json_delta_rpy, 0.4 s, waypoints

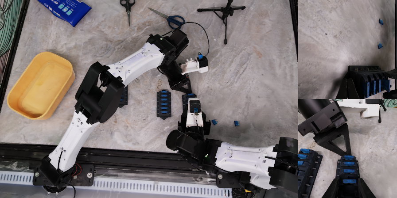R 220 -125 46, 90 0 -43, 3 -100 6, 30. L 296 -122 19, -41 -57 -71, -82 -11 56, 0. Camera -2 -5 845, 31 3 -95, 1 -100 -3

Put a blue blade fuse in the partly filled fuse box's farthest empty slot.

{"right": {"position": {"x": 2.2, "y": -3.0, "z": 43.3}, "rotation": {"roll": 1.9, "pitch": -1.3, "yaw": -1.0}, "grip": 0.32}, "left": {"position": {"x": 0.3, "y": 12.2, "z": -22.1}, "rotation": {"roll": 4.6, "pitch": -0.1, "yaw": 0.5}}}
